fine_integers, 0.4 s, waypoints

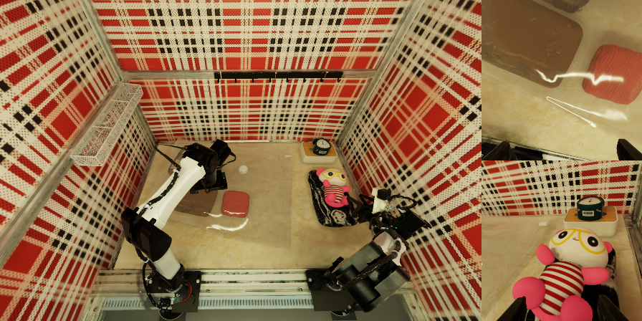R 261 -419 182, 94 28 -22, 25 -96 -15, 57. L 282 174 232, 17 11 -98, 20 -98 -7, 86. Camera -119 54 892, 63 -1 -77, -1 -100 0
26098,-41909,18226,-22529,-1555,-17651,5746,28218,17382,23153,-30250,-2935,-2791,8562

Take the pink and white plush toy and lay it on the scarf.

done
